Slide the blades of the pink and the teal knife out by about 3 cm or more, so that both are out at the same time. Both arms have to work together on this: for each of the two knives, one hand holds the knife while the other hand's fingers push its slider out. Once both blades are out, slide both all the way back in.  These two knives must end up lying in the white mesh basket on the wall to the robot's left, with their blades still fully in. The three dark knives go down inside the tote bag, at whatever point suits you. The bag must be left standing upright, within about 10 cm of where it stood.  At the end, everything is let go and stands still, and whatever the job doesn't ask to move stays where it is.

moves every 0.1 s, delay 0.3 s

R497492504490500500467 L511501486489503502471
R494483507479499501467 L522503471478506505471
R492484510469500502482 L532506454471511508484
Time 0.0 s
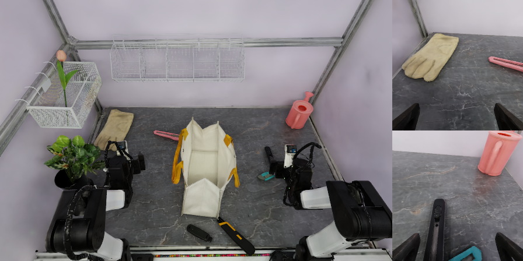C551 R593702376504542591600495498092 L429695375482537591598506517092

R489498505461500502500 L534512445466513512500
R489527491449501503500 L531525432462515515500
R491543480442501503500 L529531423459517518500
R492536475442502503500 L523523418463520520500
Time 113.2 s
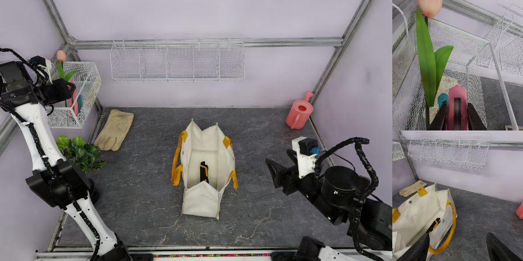C551 R555628331458527586590504543069 L388628404513549586595469503029

L501498499
L501498499
L501498499500500500508
L501498499500500500508
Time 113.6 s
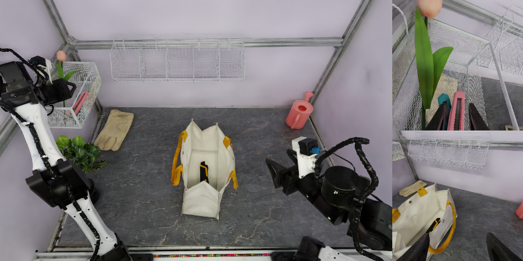C551 R555628331458527586590504543069 L388628404513549586595469503029

L501498499500500500505
hold
hold
hold
hold
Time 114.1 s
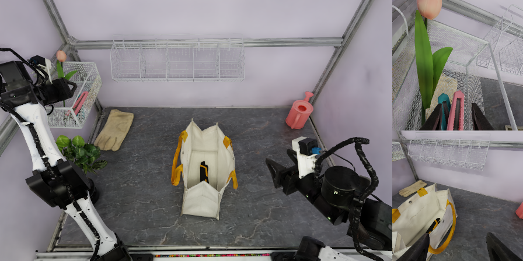C551 R555628331458527586590504543069 L388628404513548587595469503036

hold
L499482496506500502500
L498464493512500505500
L507451486514499508500
L517444480516498511500
L535452472511494513534
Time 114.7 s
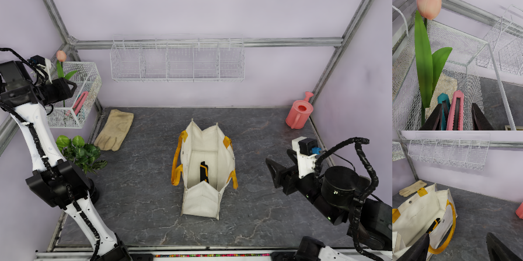C551 R555628331458527586590504543069 L388626403512547587595470503036

L548463468507489515534
L558472467503486517519
L556477467502483517500
L535484473501482515500
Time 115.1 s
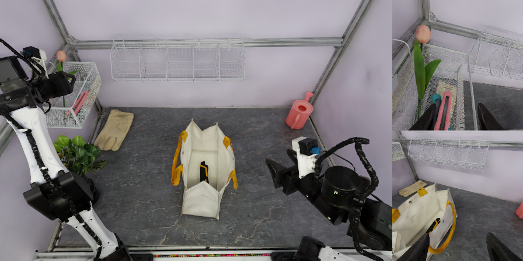C551 R555628331458527586590504543069 L399612394506539592598481502069

L518493481499481511500
L498504493498484506500
L486514500496487503500
L485516503495490501500
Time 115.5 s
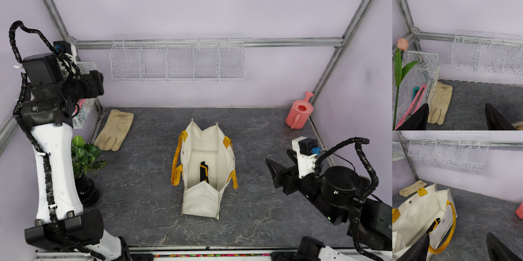C551 R555628331458527586590504543069 L422602384496534594600496506069

L488512503497493500500
L491509503498495500500
L492508503498496499500
L495508504
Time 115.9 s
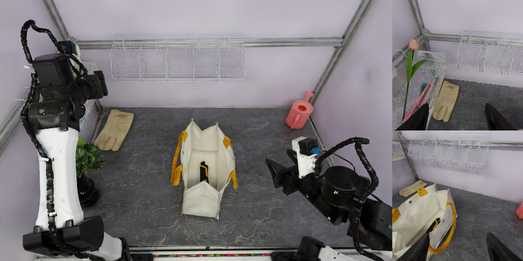C551 R555628331458527586590504543069 L421602382485535593599501516069

L497506503
L498506504
L498504503
L499502503
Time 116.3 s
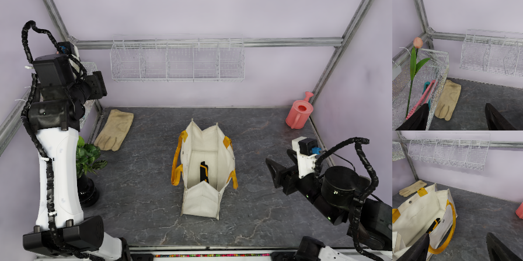C551 R555628331458527586590504543069 L420603382483536592598501518069

L499501502
hold
hold
hold
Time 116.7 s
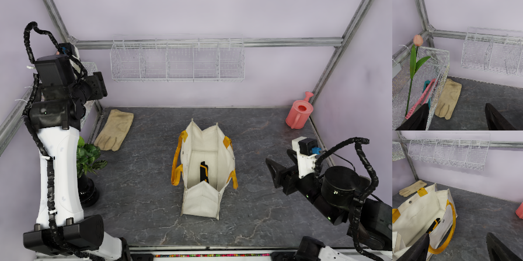C551 R555628331458527586590504543069 L420604383482537591598500519069

hold
hold
hold
hold
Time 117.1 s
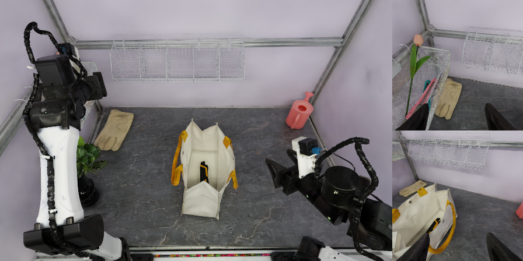C551 R555628331458527586590504543069 L419604383482537591598500519069

hold
hold
hold
hold
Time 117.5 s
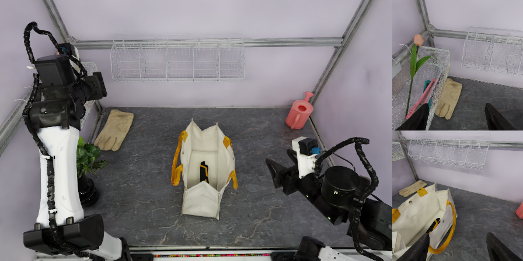C551 R555628331458527586590504543069 L419604383482537591598500519069

hold
hold
hold
hold
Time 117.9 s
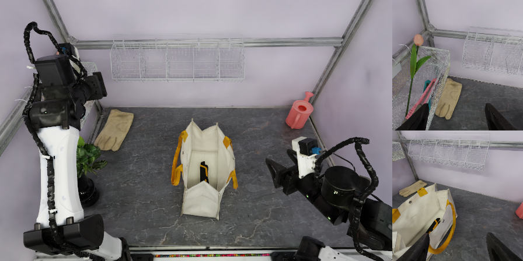C551 R555628331458527586590504543069 L419604383482537591598500519069

done
